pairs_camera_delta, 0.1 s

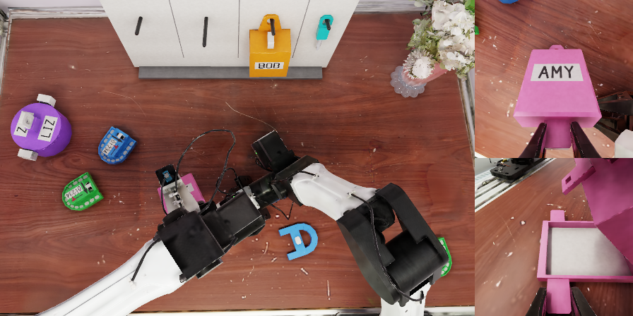R -33 125 838, -81 49 33, -44 -87 21, 22. L -91 112 731, -20 -10 97, 90 -42 14, 24. Camera 859, 1 -24 -97

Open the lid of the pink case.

R: position x=+1 y=-1 z=+0 rotation rx=-0.5 ry=+0.8 rz=+0.1 grip=-22 | L: position x=-15 y=-41 z=-6 rotation rx=-4.4 ry=+2.2 rz=+0.4 grip=-3
